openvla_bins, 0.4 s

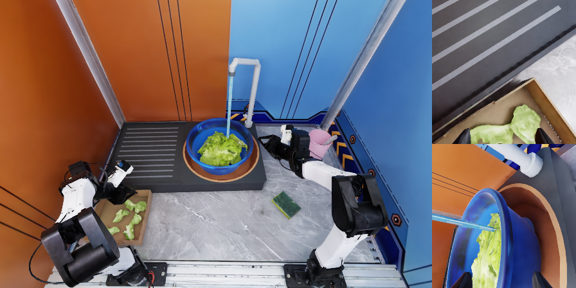R 209 -6 916, -57 -32 76, 58 50 65, 51. L -349 179 822, 34 17 93, 84 39 -38, 54. Camera 860, 0 -65 -76

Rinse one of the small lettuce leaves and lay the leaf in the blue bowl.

128 128 128 128 128 128 140 108 154 115 128 117 126 148
